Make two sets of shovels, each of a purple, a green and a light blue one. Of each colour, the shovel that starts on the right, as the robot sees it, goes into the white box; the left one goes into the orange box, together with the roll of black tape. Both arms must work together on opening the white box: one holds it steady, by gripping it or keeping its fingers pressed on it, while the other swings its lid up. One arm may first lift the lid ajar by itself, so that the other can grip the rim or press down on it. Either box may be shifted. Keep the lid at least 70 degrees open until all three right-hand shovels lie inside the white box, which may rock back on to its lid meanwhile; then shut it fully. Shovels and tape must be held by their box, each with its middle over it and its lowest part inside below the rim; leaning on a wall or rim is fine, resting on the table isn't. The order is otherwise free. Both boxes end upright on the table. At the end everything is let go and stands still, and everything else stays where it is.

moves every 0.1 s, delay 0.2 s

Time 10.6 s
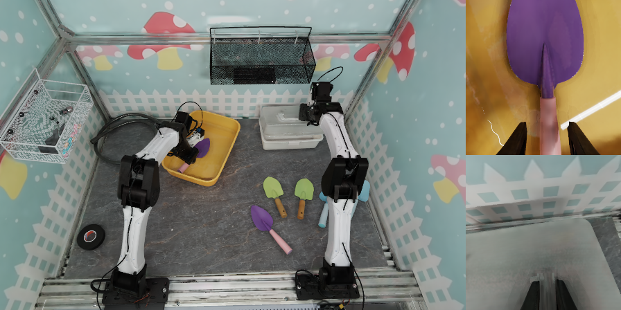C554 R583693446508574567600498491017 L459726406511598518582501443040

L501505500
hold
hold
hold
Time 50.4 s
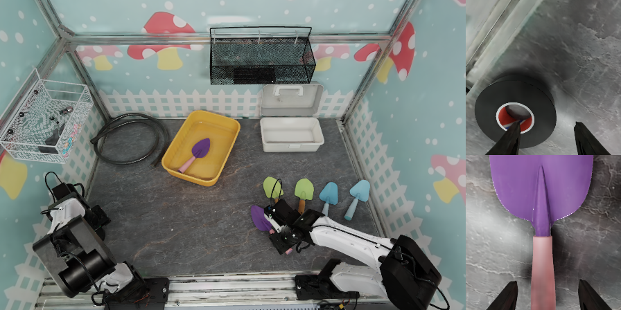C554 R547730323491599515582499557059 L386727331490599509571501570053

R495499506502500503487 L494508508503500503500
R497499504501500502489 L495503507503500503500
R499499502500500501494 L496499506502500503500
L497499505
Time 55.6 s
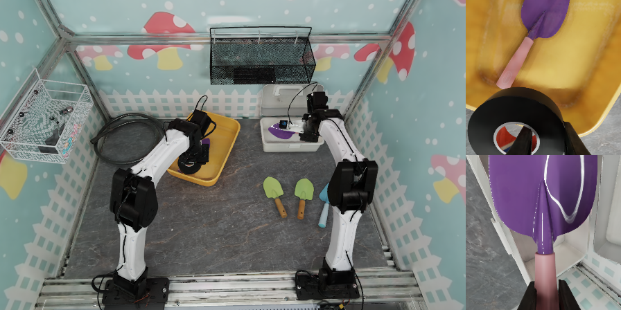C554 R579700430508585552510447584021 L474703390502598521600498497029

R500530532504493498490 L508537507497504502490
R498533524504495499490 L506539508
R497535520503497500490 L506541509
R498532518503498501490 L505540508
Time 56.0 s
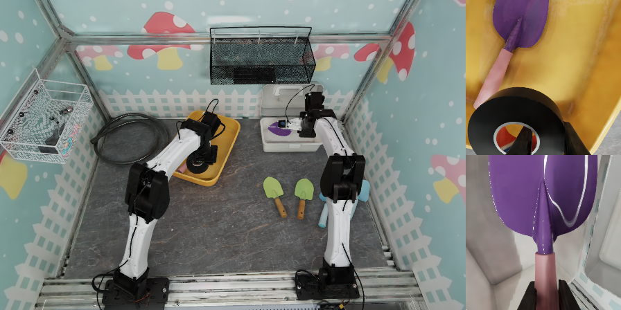C554 R580711439508584554502445584021 L477712393501598518600500493029

R498531515502498501490 L505537507
R498521511502498501490 L504525505
R498511509503499501490 L502516503
R498503507504499501522 L501510501499501500522
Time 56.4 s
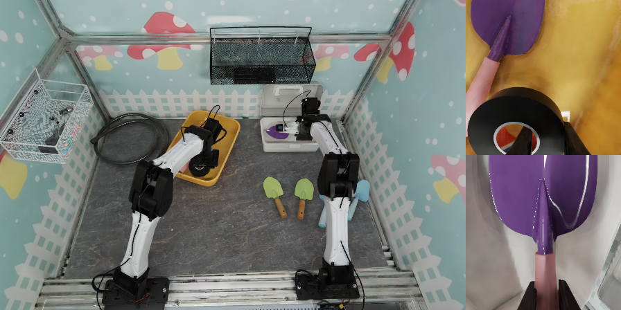C554 R580720442508584554501446584021 L478721395501598518600500493029

R498503506503499501522 L501510499499501501522
R498504504502499501518 L500510498498501501519
R498506502 L500510498
R499507500 L500510497
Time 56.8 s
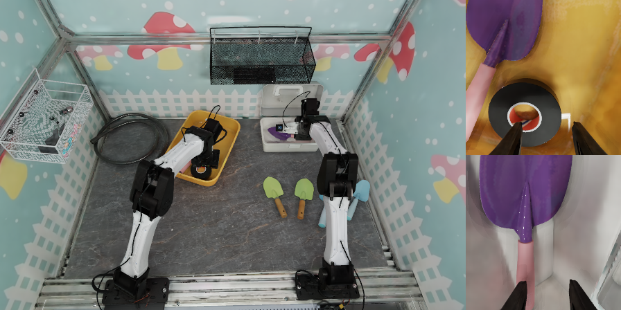C554 R580719444508582557501443582042 L479721396501598519600500493050

R499507499 L500509497
R500506498 L500507498
R500503499 L500504498
R500503499 L500502498
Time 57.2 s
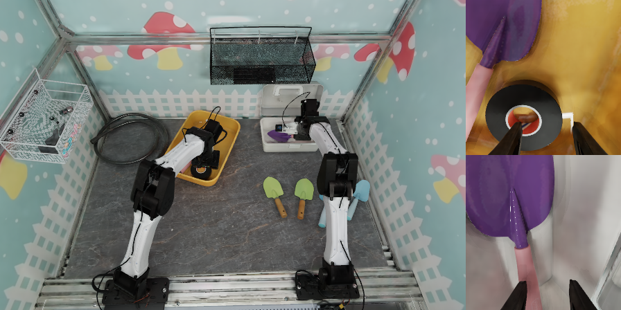C554 R579720445507582557501442582042 L479723395501598518600501492050

R500502499
R500503499
R500502499
hold
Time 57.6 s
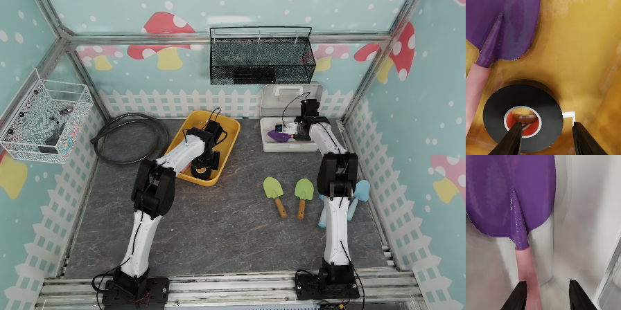C554 R579720444507582557501442582042 L479724395501599517600501492050

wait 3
R500492498 L500491501501500499500
R500484496501500500500 L501484502503500499500
R500462490503500500500 L501464503505500498500
R500441484504500500500 L501444503507500496500
R502425471504502501500 L503429493507500496500
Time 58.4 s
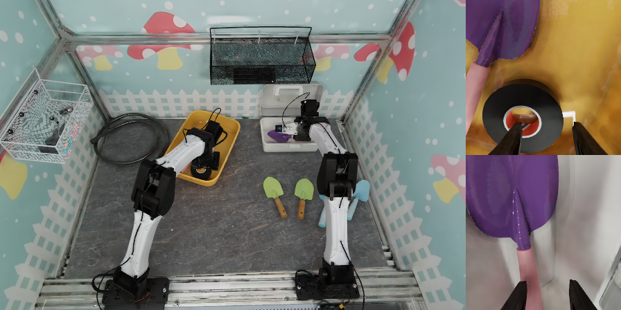C554 R579721443507583556501444583042 L478724395500599517600501492050

R503417461504504502500 L504419483507499497500
R510445442499513505500 L515436466505497499500
R516476430493522508500 L524460454503494501500
R528499428494538515505 L546479452506490499505
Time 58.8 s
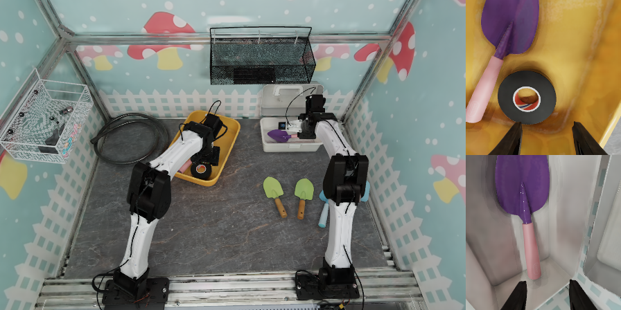C554 R580703433507582558503442582042 L481708391503598521600499491050

R536503434498552519505 L562489457511486498505
R542498438503561521500 L574489464516483495500
R544490443508566521500 L577486469520481492500
R544487442509568521500 L574490470522478491500
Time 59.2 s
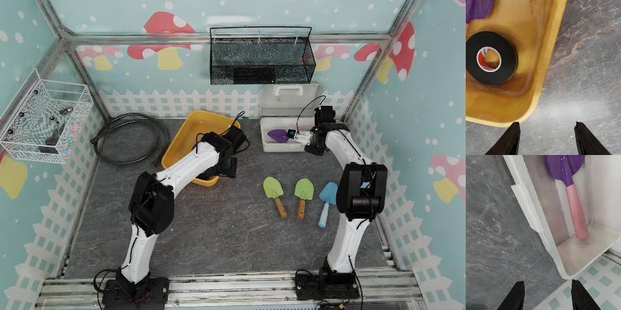C554 R589709408514590542544456578046 L502706373502597525600500492054

R543490440509569522500 L571495472523476490500
R540494438507566521506 L568502476522476491500
R536498434504562521506 L564505478521477491500
R532500433503559521505 L555504483519478491500
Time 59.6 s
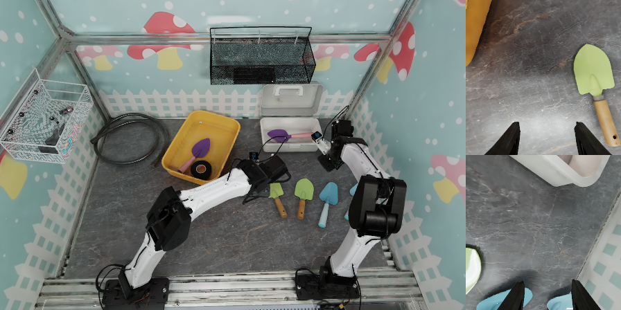C554 R604709389521592534590468531049 L529707358504590542600494503054

R530501432503557521500 L546502485518479492500
R526501435502553520500 L529498492515482495500
R522501440502550519500 L515496497512485497500
R513499456502538515500 L498495503508489500500
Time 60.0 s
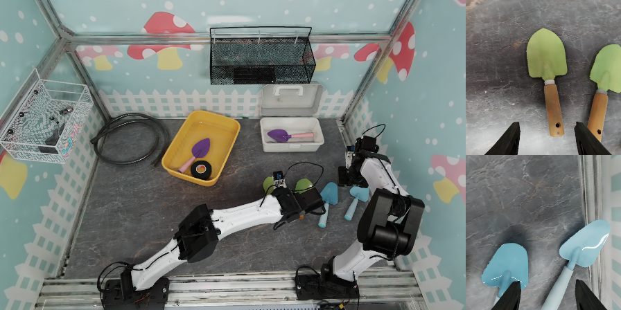C554 R617712368519596521595487474053 L550711349506583556598483514054

R506498468502528512500 L491493507506491501500
R499495483502516507500 L489493510505493502500
R495493492501508504500 L492493510504495501500
R495492496501504502500 L493494509504496501500
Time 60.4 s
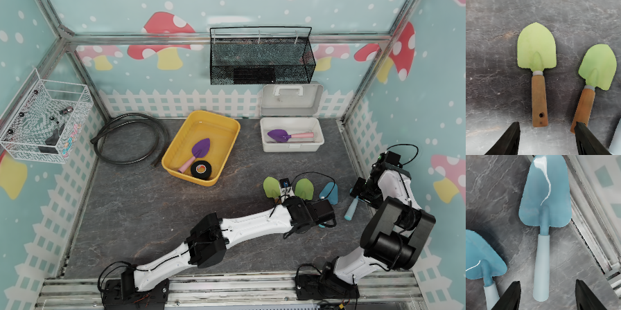C554 R623714356513598516582498443053 L552711347504581559597482518054

R496492496 L493496509504496501500
R497492497 L494496508503496501500
R498492497 L496497507502497501500
R498492497 L498498504
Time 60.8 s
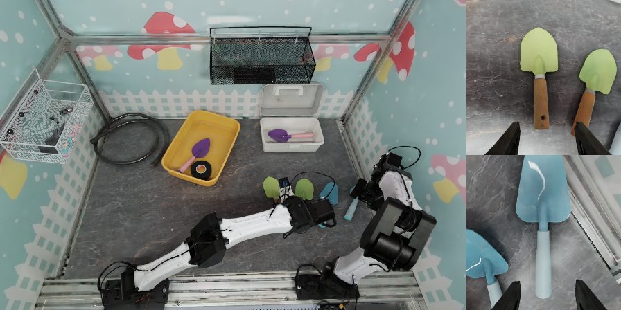C554 R622714355512598516580500441053 L551710348502579561596482520054

R499495498 L498500501
R499497499 L499501499
hold
hold
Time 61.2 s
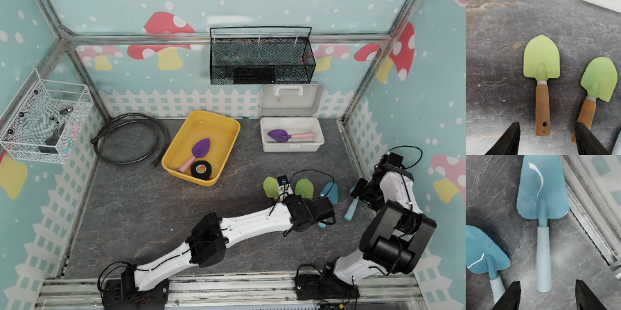C554 R622712354512598516580500440053 L550710349500578562596483522054

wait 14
R502506502 L501507501
R503512504 L502512503
R504526505500499499500 L503526508500501500500
R504541505 L503538512
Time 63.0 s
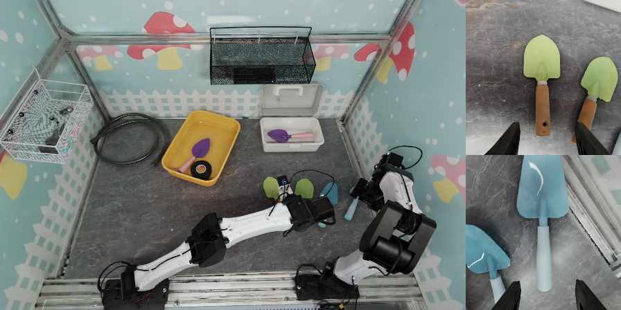C554 R622712355512598517580501440053 L551710350501578562596482522054

R503549503498499501500 L502542515
R504548504 L504538517
R504537505 L504530514
R505531505 L504525510
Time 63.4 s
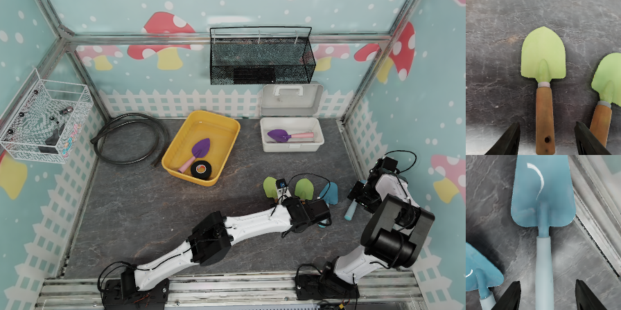C554 R622723356512598516580500440053 L550721353499578562596484522054

R503522502 L503516506
R501516500 L502510503
R500512497 L501506502
R499512496497499501500 L499506502
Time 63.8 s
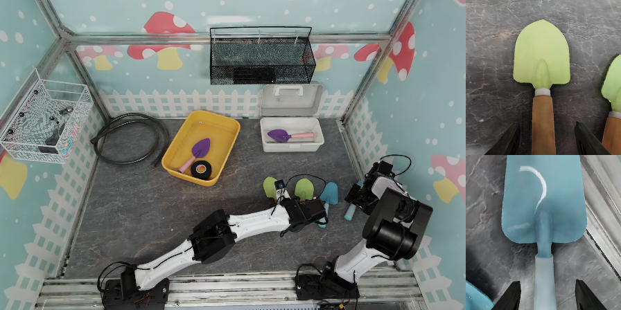C554 R624728358514597519580501440053 L552726355500578563596482522054

R498512494497499502500 L498506501
R498513494497499502490 L498506501499502501490
R498511494497499502490 L498506501499501501490
R499507495498500501495 L499502501499501500494
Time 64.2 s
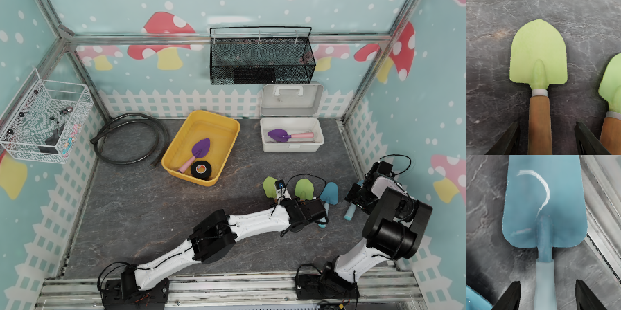C554 R624729358513597519580500440049 L552727355501578563596482521050

R500503498 L501497501
L501496500
L500496500
R500500500500500500490 L501495500501500499489
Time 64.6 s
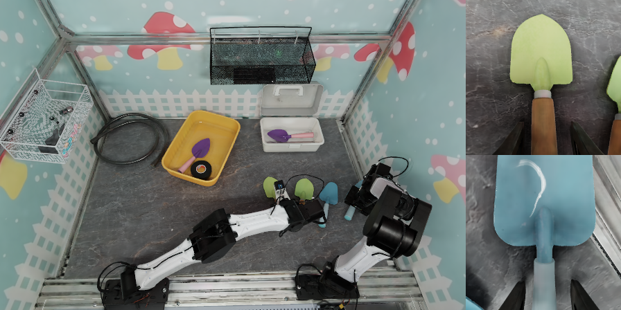C554 R623731357513598517581500441044 L551729355501579562596483521045

R500500500500500500490 L501494500501500499489
R500500500500500500494 L500494500501500500494
L500494500
L500494500
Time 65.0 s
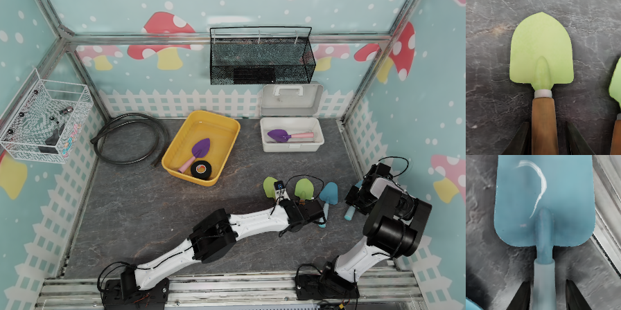C554 R623731357513598517581500441034 L551729355501579562596483520034

L500494500
R500500500500500500466 L500494500501500500466
R499500499500500500466 L500494500501500500466
R500500500500500500480 L501494500501500499479
R500500500500500500480 L502494501501500499479
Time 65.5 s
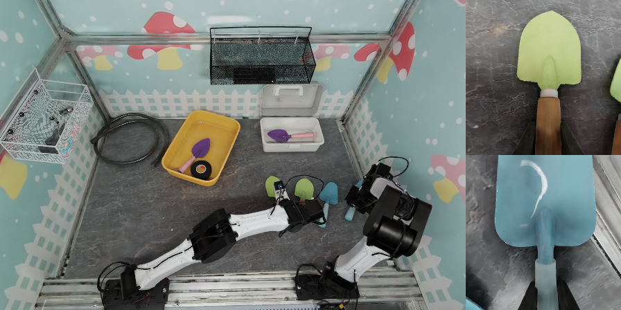C554 R623731358513598517581500441020 L551729355500579561597484520022

R500500499500500500480 L502494501501500499479
L502494501
L502494501
L502494501
L502494502
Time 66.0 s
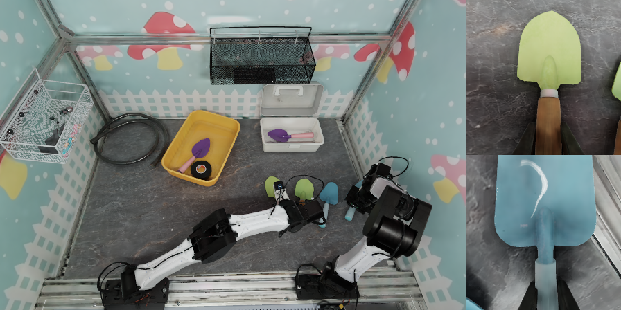C554 R623731358513598517581500441020 L551729355500579561597484520022

L502495502
L502496501
hold
hold
hold
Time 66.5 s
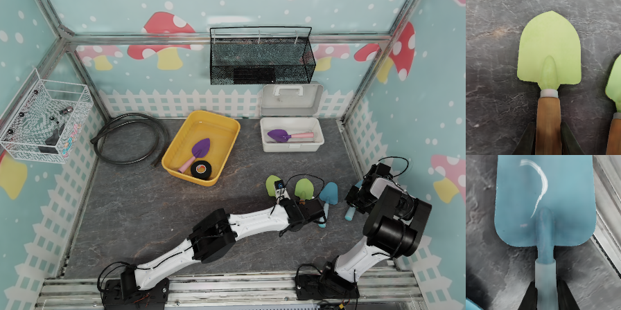C554 R623731358513598517581500441020 L551728355501579562596483520022

hold
R501491503501500500490 L501493500501499499490
R503482506503500498490 L502485499501500498490
R504460513506500497490 L498467497501500497490
R506439521509500495490 L492451495501500496490
R500426534511503498490 L466451496499501501490
R490426540510506502490 L442461496496503508490
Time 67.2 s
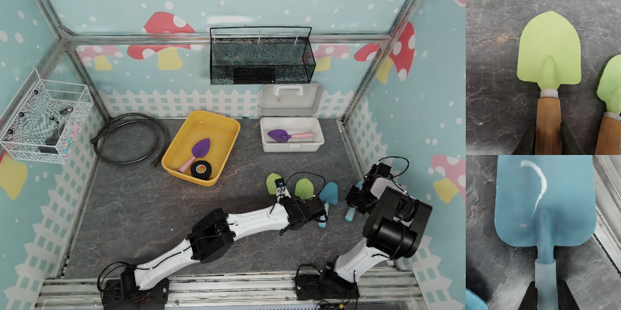C554 R624725358513597518581500441020 L551720356503578563596480520022

R470438544508511510490 L434477510496506509490
R456449545506516516490 L441486529497508505490
R444460549505521521490 L447492548497511501490
R437467552505525523490 L453491557498514498490
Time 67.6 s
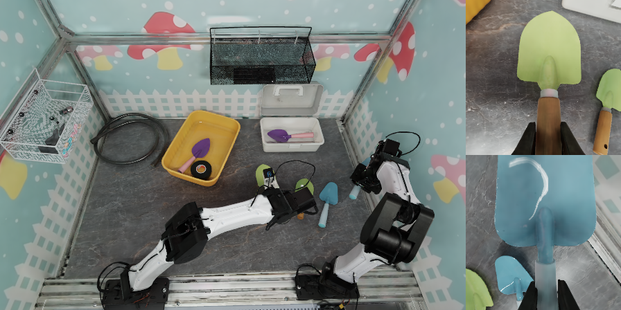C554 R618703373512595530578510438020 L532703357501578563597485517022

R434474556505528524490 L454492559498517497490
R435478561506530524490 L454492559499520497490
R439486568508531524490 L452497558499522497490
R442493572509532523490 L450502558499523497490
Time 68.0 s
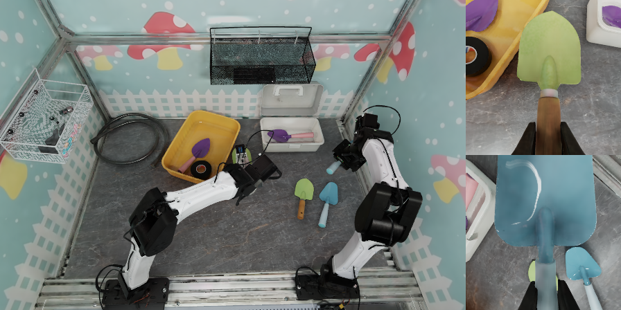C554 R597695392498594533561528425020 L509698377504579561598486511022

R448501575510530521490 L452508553499524497490
R454504579512529519490 L456512549499524497490
R458506582513527517490 L459514545499524496490
R460506583514526516490 L461515545500524496490
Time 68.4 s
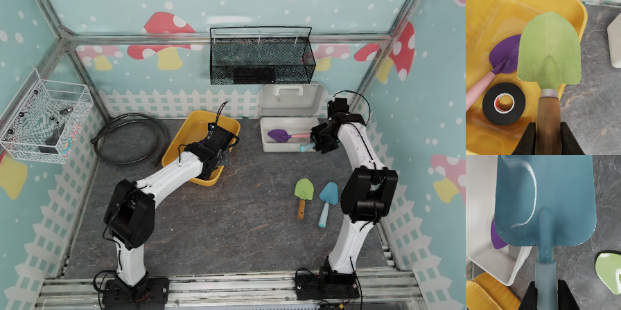C554 R579699412488591539533541415020 L485697396510580559599487500022

R467508573514523514490 L468522543500523495490
R473511562513520512490 L476529543500522495490
R485515546510515508490 L493539533500518495490
R492516540509511504490 L505544525500515495490
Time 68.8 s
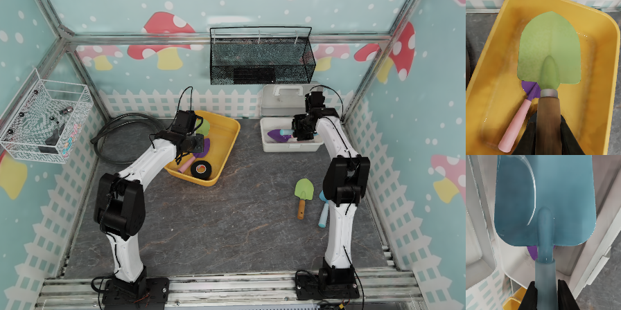C554 R566707432484586548509550414020 L465699409517581557598487488022

R497519533508507501490 L514546519501511494490
R499521529508505500490 L518548517501509494490
R498518525508503499490 L518552515501507494490
R498514523507503499490 L517556513500506494490
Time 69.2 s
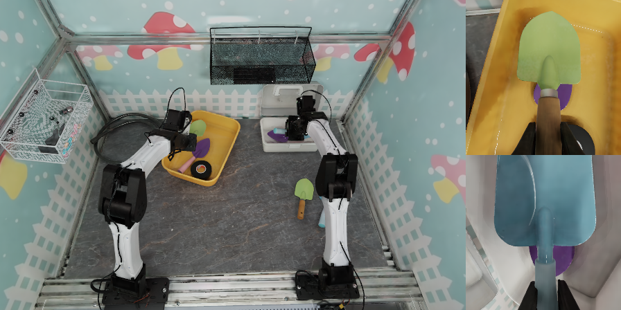C554 R564717439484585550501551414020 L462708415521581555597488481022

R498509518506502499490 L515554510500505494490
R498505514505502499490 L514548509500505494490
R498504510503502499522 L514535506500505494490
R498503509503502499522 L514525505500505494490
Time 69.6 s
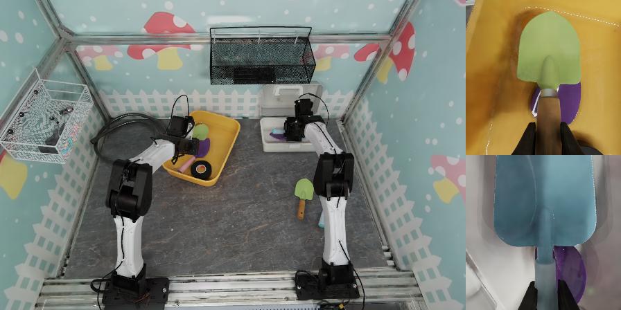C554 R564720442485583554500554416020 L463720417522581555597488480022

R498502508502502499519 L513520502500505494490
R498501508503502499500 L512520501500505494490
R498500507 L512520500499505495490
R499498505 L512521499499505495490
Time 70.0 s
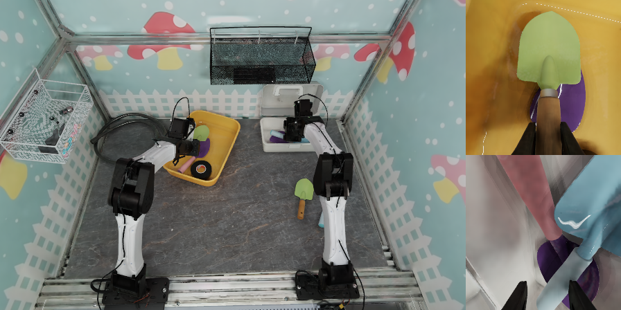C554 R564722443485583554500555416041 L464721419522580556597487479022

R500496504 L510520498498504496522
R501496503 L507515498498503497522
R501497502 L505506499499502498519
L502502499
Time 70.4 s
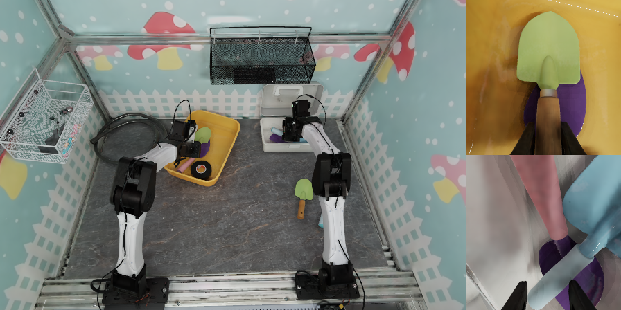C554 R563721444487582556499556417041 L466726419527580554596484476042

L500502499
L499502498
L499503498
L499503498
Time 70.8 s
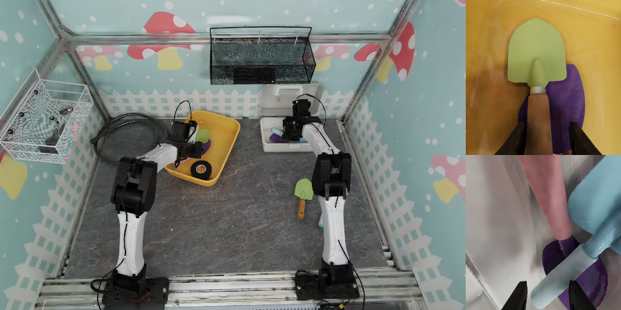C554 R563721445487582556499557418041 L467725419529579555595483475043

L498503498
L498502498
L499502498
L499501499
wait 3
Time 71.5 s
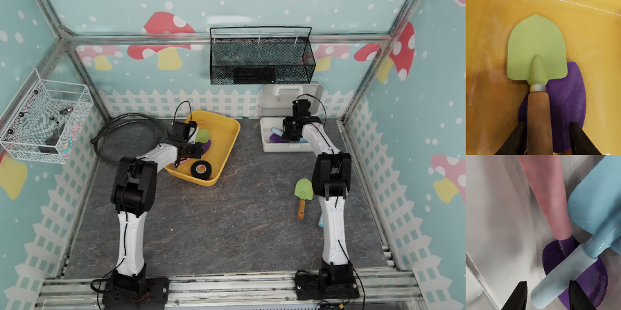C554 R563721445487582556499557418041 L467726418528580553595483475043

L499498502
L500498502
L500498502
L500498502
L500498502
L500498502
L500498501
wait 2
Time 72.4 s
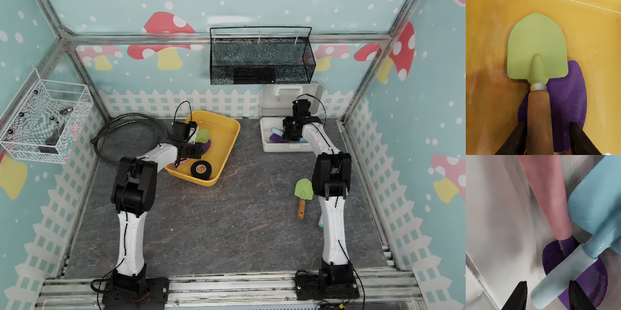C554 R563721445487582556499557418041 L467726418528580553595483475043

hold
R500493498 L501490501502500499500
R501486496 L500480501503500499500
R501466491502500501500 L500455501506500498500
R501445487504500501500 L500430501508499498500
R503429475504499501500 L495413489508499498500
R504420464504499500500 L489405478507498499500
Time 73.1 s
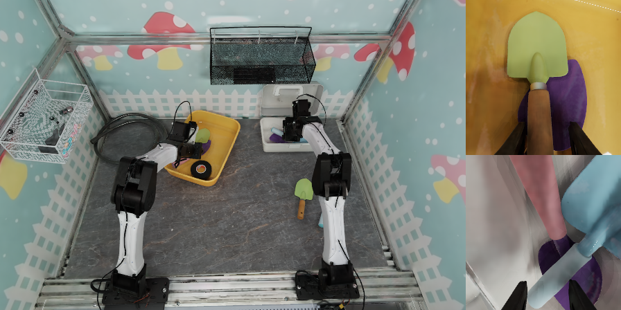C554 R564720443487583554499555416041 L466724418528580553595483476043

R509447436498496497500 L474430452499496501500
R513480413491493493500 L462463431491493504500
R519504410492486485500 L445491421486489507500
R523506423500480479500 L434501423486485508500
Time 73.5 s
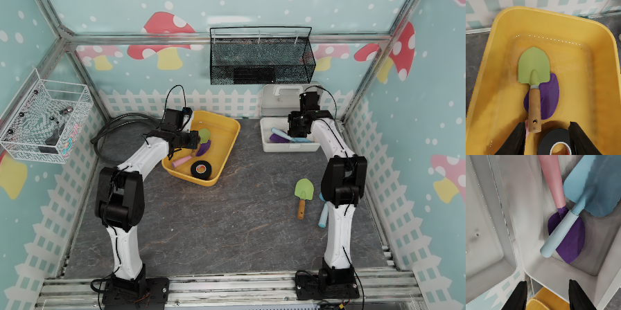C554 R565702426487584553503554416041 L463697409528576559596484476043

R528501435507476475506 L430497428489483508500
R530494441512474473506 L429490430492483508500
R530490445514472472506 L430488428492483509500
R530491444513472471500 L431490425491484509500
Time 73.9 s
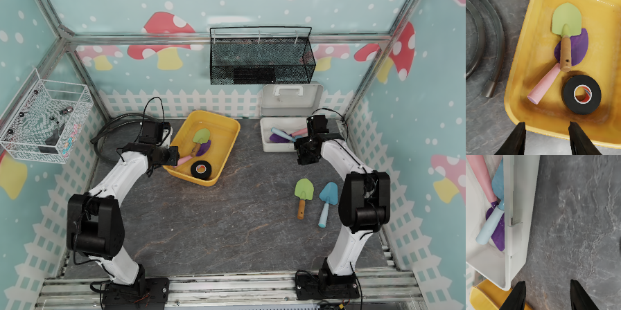C554 R572709397493589546530546416046 L442697386513585551599489493043

R530495441511473472500 L437494427490486509500
R529499437508474472500 L444496429490488508500
R528502434507475473500 L461499444491492506500
R526504432506475473500 L474502456492496504500
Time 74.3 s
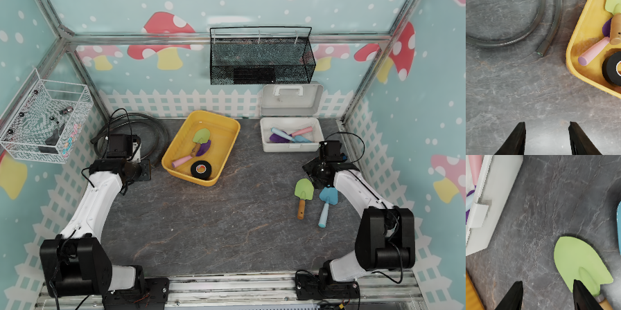C554 R581709375501585552561541432049 L421692366497588547599497512043

R524505436505477475506 L489505472494499502500
R522506440503478476506 L495506481495500501500
R516506454501482481500 L500504486497500501500
R509509464498485486500 L500503489
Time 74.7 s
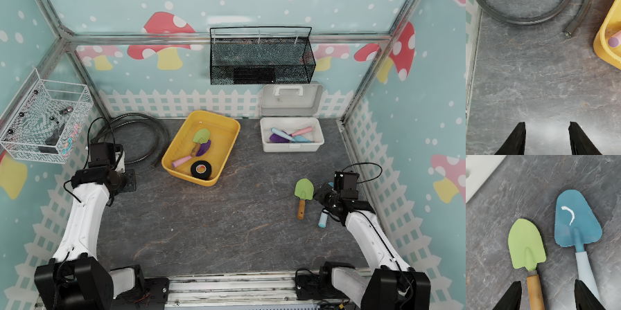C554 R589709354509580559581529449055 L414692358492590543599501516043

R502509479497489492500 L500502490
R498509488497492496500 L500502491
R496508493498495499500 L500501493
R496507495499497500500 L500500496
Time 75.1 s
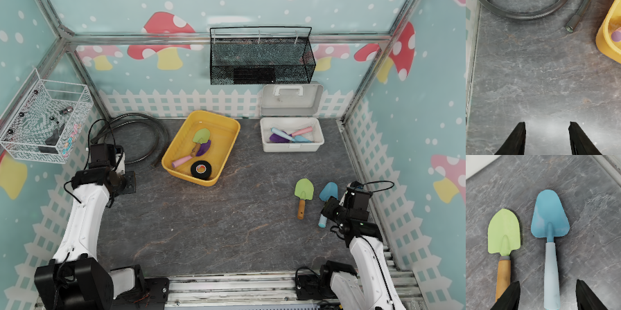C554 R593709347513578561589519458055 L414692356492591541599502516043

R497507496 L500501498
R497506496
R498505497
R499501499
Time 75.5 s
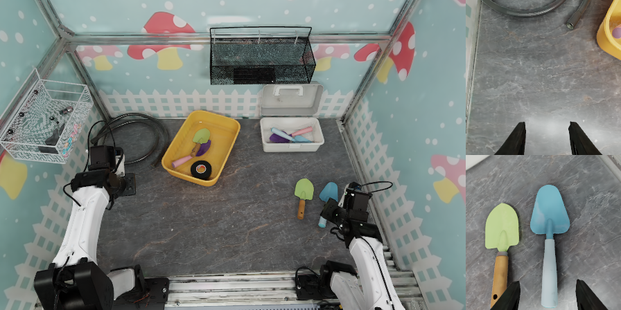C554 R592711346512579560590517459055 L414693355491591541599502516043

hold
hold
hold
hold
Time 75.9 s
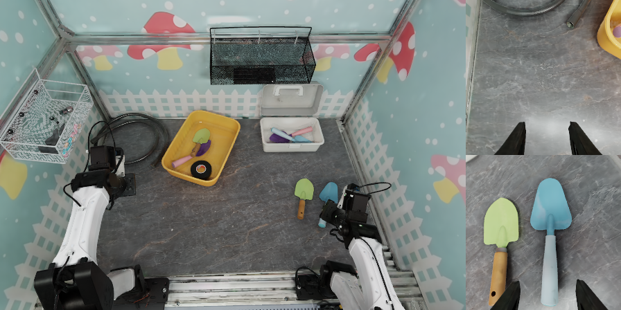C554 R592711345511580560590518460055 L414693355491591541599502516043

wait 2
R501506502
R502512504
R504524509
R506530515501501500500
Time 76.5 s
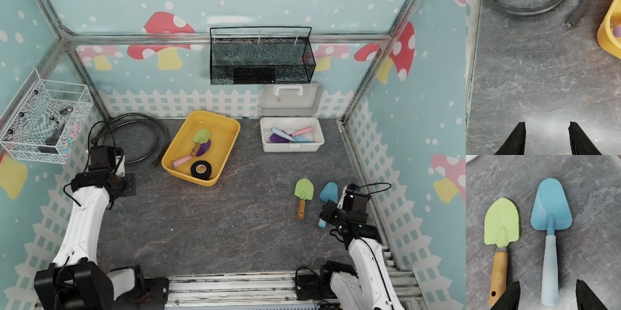C554 R592713345511579560590518460055 L414693355491591541599502516043

R506532518
R506526521505501499500
R506515523508501498500
R506507523510501498500
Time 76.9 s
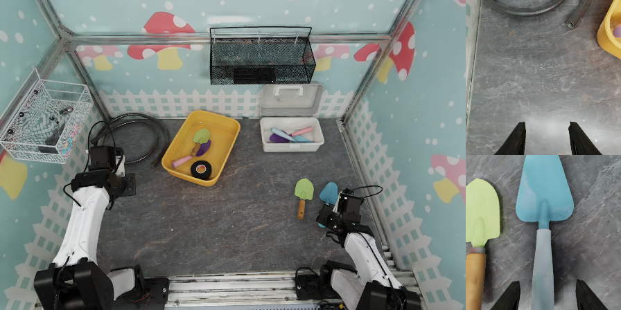C554 R592727345510584553589516458055 L414693355491591541599502516043

R505499520509501498500
R504497513506501499500
R502497507504501499500
R502498504
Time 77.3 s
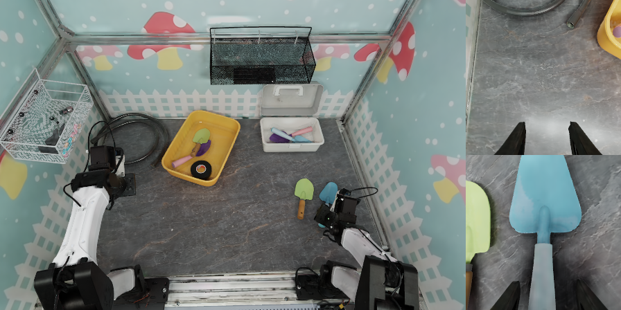C554 R594730350511581558590517459055 L414693355491591541599502516043

R501499503
R502499503501501500489
R501500502501501500489
R501501501500501500484
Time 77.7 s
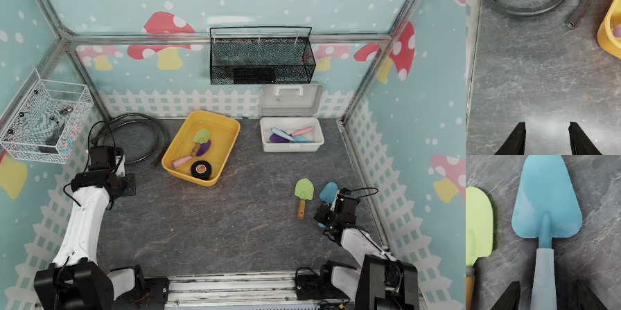C554 R594729351511580559590517460050 L414693355491591541599502516043

R500501501500500500490
R501501500500500500460
R500501500500500500465
R500500500500500500479
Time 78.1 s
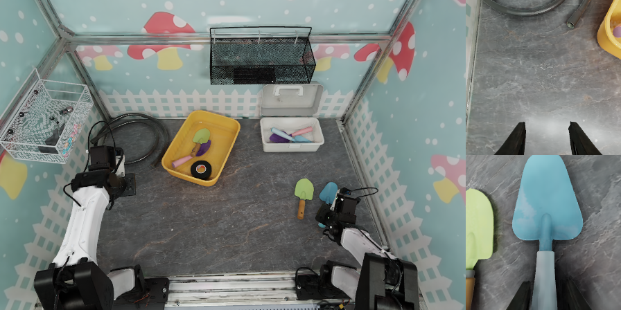C554 R594730351511579560590518460021 L414693355491591541599502516043

R500500500500500500479
R500500500500500500479
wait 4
R501487504504500499490
R502473508508500499490
R498451512511500498490
R494434514512500498490
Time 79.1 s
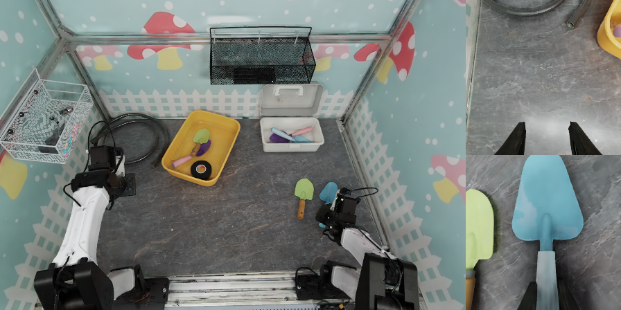C554 R594728352512578562590518460021 L414693355491591541599502516043

R480454511501501501490
R465485504488501503490
R448507511484501504490
R441511521487504502490
